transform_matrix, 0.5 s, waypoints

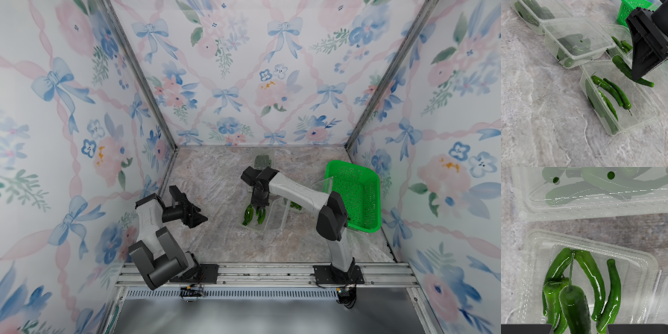R 248 35 99, 19 6 -98, -14 -99 -9, 7. L 204 281 128, 45 -79 -41, -70 -60 39, 74. Camera -126 59 886, 62 1 -78, 1 -100 -1
right matrix: 0.972 -0.136 0.191 0.248 -0.150 -0.987 0.060 0.035 0.181 -0.087 -0.980 0.099; gripper: 0.007
left matrix: 0.555 -0.701 0.448 0.204 -0.117 -0.599 -0.792 0.281 0.824 0.387 -0.415 0.128; gripper: 0.074

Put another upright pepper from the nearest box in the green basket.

right matrix: 0.687 -0.385 0.617 0.328 -0.517 -0.855 0.043 -0.080 0.510 -0.348 -0.786 0.229
left matrix: 0.554 -0.701 0.449 0.204 -0.115 -0.599 -0.793 0.281 0.824 0.388 -0.413 0.128
